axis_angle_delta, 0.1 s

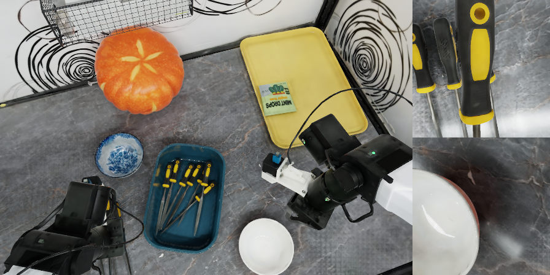R 220 -213 121, -1 31 -95, 55 -79 -26, 25. L 300 164 89, 25 -2 -97, -15 -99 -1, 4. Camera 148 -3 754, 41 -13 -90, -31 -95 0

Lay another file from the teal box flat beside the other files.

right position: 0.0 0.0 0.0; gripper: 2.6
left position: 0.0 3.3 -1.7; rotation: -0.15 -0.35 0.93 4.7; gripper: 0.0
